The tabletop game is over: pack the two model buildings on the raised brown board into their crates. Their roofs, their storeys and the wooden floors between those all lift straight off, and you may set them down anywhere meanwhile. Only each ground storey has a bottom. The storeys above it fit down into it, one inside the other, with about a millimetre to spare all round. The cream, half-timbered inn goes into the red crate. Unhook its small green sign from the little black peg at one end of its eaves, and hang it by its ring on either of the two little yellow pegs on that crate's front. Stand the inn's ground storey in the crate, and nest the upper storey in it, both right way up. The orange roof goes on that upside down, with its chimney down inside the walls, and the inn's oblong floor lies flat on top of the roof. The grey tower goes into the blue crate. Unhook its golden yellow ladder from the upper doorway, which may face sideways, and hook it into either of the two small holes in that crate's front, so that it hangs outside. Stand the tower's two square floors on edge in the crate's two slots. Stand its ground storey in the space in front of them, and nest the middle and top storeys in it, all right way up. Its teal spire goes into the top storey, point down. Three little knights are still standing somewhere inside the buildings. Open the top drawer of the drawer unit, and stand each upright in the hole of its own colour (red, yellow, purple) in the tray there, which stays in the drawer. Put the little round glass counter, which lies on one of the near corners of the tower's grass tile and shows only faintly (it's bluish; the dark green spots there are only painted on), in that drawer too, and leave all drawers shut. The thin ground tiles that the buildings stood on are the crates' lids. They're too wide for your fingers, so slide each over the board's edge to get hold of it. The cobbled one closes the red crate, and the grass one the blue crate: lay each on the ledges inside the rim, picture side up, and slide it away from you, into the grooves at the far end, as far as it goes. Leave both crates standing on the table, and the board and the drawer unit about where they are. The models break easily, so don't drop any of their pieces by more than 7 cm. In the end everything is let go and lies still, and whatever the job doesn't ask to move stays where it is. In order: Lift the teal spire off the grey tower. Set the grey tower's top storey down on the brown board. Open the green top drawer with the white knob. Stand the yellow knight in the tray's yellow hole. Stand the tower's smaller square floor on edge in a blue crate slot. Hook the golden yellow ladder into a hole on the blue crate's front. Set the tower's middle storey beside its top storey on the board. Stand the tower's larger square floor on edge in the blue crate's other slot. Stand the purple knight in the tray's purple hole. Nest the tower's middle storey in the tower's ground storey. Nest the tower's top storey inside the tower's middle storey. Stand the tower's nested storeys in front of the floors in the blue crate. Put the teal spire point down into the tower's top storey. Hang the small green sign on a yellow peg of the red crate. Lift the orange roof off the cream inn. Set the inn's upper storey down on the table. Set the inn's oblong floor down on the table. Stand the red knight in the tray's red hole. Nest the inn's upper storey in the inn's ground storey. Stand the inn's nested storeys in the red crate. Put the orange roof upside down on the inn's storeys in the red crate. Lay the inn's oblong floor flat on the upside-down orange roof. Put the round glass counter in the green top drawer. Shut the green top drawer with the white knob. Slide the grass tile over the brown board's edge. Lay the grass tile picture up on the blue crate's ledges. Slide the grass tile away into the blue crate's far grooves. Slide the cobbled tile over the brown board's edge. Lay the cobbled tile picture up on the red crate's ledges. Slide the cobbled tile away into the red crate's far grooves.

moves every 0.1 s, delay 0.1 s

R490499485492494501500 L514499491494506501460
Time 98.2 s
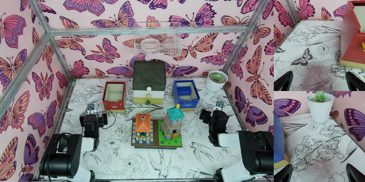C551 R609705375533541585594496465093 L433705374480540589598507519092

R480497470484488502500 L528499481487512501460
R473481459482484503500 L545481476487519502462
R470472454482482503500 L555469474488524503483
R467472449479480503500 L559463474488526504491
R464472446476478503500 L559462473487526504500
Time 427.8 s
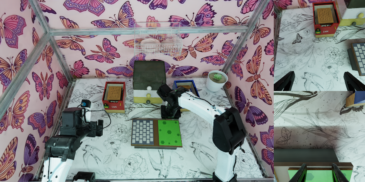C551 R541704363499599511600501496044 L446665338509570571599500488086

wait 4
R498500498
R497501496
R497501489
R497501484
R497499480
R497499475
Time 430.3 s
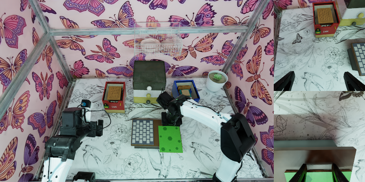C551 R542705354501599514600500496044 L446665338509570571599500488086

R499500503
R499500503
R499500503
R499500503
R499500503
R499500503
R499500503
R499500503
R499500503
R499500503
R499500503
R499500502
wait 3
R502489507501498499488
R505478512503496497488
R502458509515487496493
R501442501527479494500
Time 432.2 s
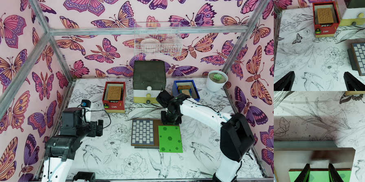C551 R541702356501599516600500497033 L446665338509570571599500488086

R503435486535471492500
R500428477541466491500
R501437475543466488500
R502448476543468485500
R501462474542470482500
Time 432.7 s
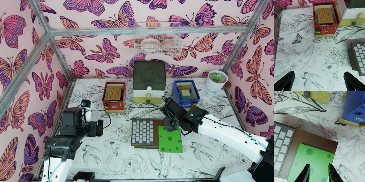C551 R541683345495585553593485532033 L446665338509570571599500488086

R501467473542471481500
R500477471541472480500
R500484470541474480500
R500498469539475479500
R499508468537477478500
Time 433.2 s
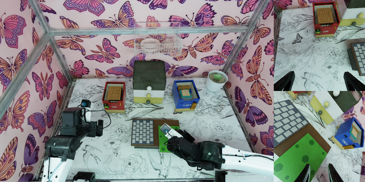C551 R541681329482557580563444554033 L446665338509570571599500488086

R499518470534479475500
R498525472532481473500
R498528478528485472500
R498529482524487472500
R498520488518491478500
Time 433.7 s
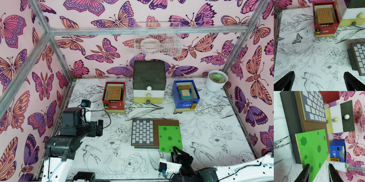C551 R541697315471537588512410542033 L446665338509570571599500488086

R499514491514493484500
R499503496509497493500
R499497499506499499500
R499493501504500502500
R500492501504500502500
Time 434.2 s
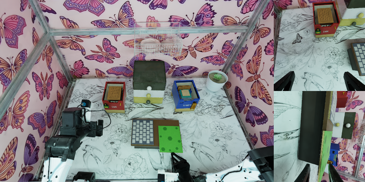C551 R541704312471533590490406531033 L446665338509570571599500488086

R501493501504500502500
R501493501503500502500
R500494501503500502500
R499495500
R499497500
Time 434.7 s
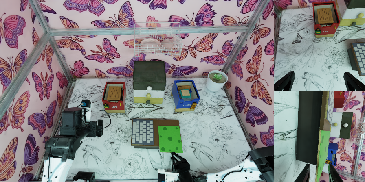C551 R541703312471530591491405529033 L446665338509570571599500488086

hold
hold
hold
hold
R496501502
R492501505500499501500
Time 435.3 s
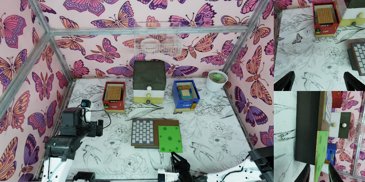C551 R541702312470529591492404527033 L446665338509570571599500488086

R492502508
R493503510
R492503509
R491503508
R491503507498498502500
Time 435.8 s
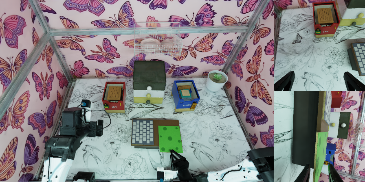C551 R540703315470527592492404525033 L446665338509570571599500488086

R491504507498498501500
R493506508
R495508508498499499500
R496507505
R494505502
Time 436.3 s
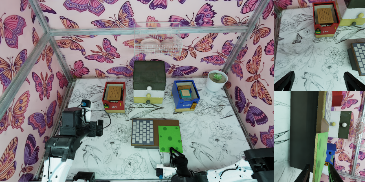C551 R540704318472526592491404525033 L446665338509570571599500488086

R494503501498498501500
R495504501497499501500
R496505501
R497505500497499500500
R497504500
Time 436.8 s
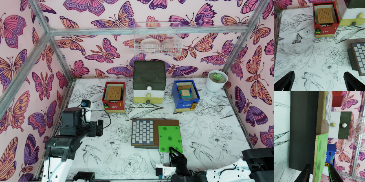C551 R539704319471527592491404525033 L446665338509570571599500488086

R497502500
R498501500
R498500500
R498498500
R498498500
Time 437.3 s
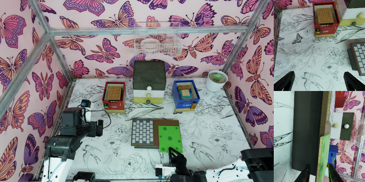C551 R539706319470529591491404527033 L446665338509570571599500488086

R498498500
hold
hold
hold
R501499500501500499476
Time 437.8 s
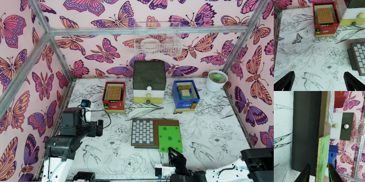C551 R538705318470529591492404527033 L446665338509570571599500488086

R502499500501500497476
R502495501501499497480
R503491502501499496492
R504489503500499494494
R504489503499498492495
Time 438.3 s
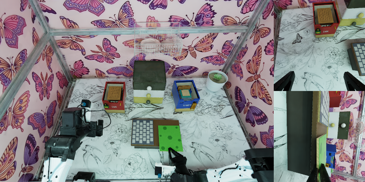C551 R538701319471526592495403526006 L446665338509570571599500488086

R504490503499498490500
R506493503499497489500
R505491501498497489500
R504484500499497491500
R502477502497497498498
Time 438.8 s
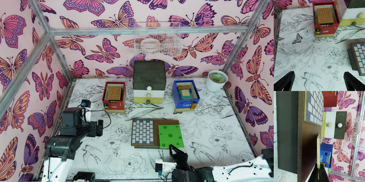C551 R538695320471528592493404527003 L446665338509570571599500488086

R502474504496496503498
R505477509494495509498
R505480512493493512498
R510479519495492515498
R513479523497490516498
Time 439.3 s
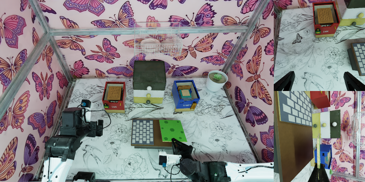C551 R541684325466529590506406533003 L446665338509570571599500488086

R516481526502491513498
R514480527506490511498
R512480527509490506498
R512479528511490503498
R512476528513488499498
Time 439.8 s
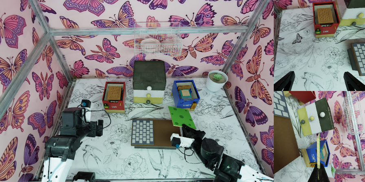C551 R554676340466521592523408530004 L446665338509570571599500488086

R512474528514488497498
R513477530513486493498
R512477532513484490498
R512475531513484491498
R511473529513484491498
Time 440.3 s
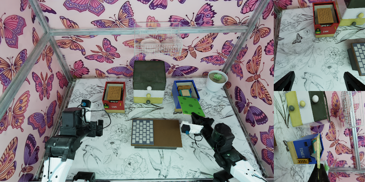C551 R569675356468521593517405527004 L446665338509570571599500488086

R507475523513486493498
R506476520513488494498
R500482517513491496498
R498488517512494497498
R494495515511495497498
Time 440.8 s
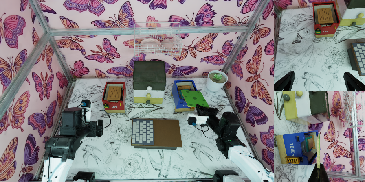C551 R576676367463520591510404526004 L446665338509570571599500488086

R494500513509496498498
R495504510507496498498
R495507506504496499498
R495503501504496499498
R495498498505497499498
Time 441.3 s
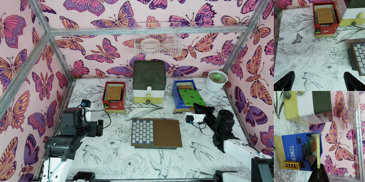C551 R575681372462520590509404525004 L446665338509570571599500488086

R496496496505497499498
R496497496504497499498
R496498496503497499498
R496499496503497499498
R497499497502498499498
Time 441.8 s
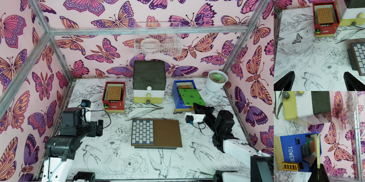C551 R575680372461518590508403523004 L446665338509570571599500488086

R498498498
R498498499
R499498500
hold
hold
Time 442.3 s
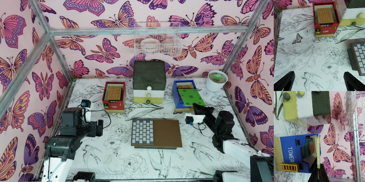C551 R574680372460517590507403522004 L446665338509570571599500488086

hold
R501500502503501500498
R501502505505502500498
R501509505504502500498
R502514504
R505510504501503500498
R509506505501504499498
